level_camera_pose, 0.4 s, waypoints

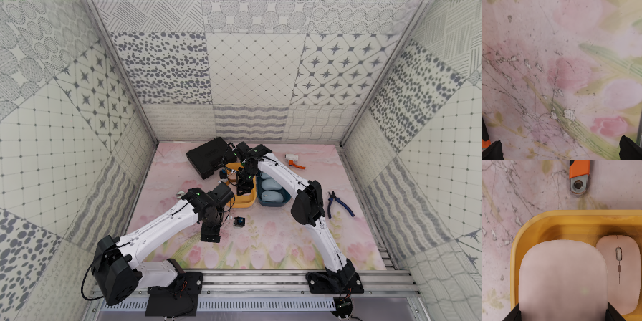R -2 776 464, -34 93 -9, -3 9 100, 56. L -88 747 279, 9 99 10, -9 11 -99, 92. Camera 883, 1 78 63, 100 -1 0
R500694366466593491497509600056 L478687320509599510491511401092

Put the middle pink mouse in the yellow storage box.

R499707366475596486498514599051 L478687320509599510491511401093
